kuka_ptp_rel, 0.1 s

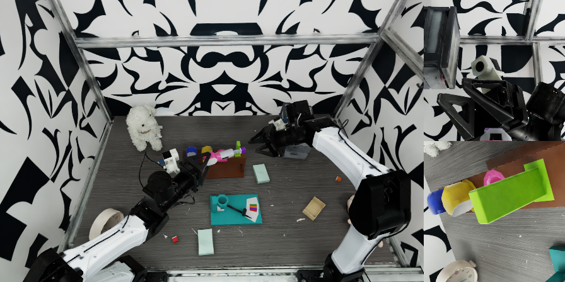R joints 15 102 88 -44 -42 51, 392 -90 221, 22 74 -64, -29 -58 -76, 45. L joints -34 62 28 36 7 -90, 297 78 273, 75 -66 0, 0 -1 100, 40. Camera -124 68 889, 63 -1 -78, -1 -100 0

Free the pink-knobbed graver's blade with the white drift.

R: PTP_REL {A1 -0.19, A2 2.54, A3 3.61, A4 -3.74, A5 -0.42, A6 6.33}
R: GRIP(46.0)
L: GRIP(0.0)
